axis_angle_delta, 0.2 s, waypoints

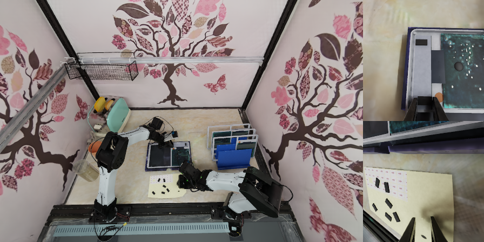R 138 -47 20, 16 52 -84, 8 -85 -51, 19. L 381 4 36, 3 -63 -77, -100 -5 0, 18. Camera -127 -62 892, 64 0 -77, -2 -100 -1

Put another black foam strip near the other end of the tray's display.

right position: 0.0 -0.2 -0.2; rotation: -0.97 -0.10 -0.22 0.8; gripper: 1.8
left position: 0.2 -0.4 0.1; rotation: -0.95 -0.29 -0.08 1.6; gripper: 1.4
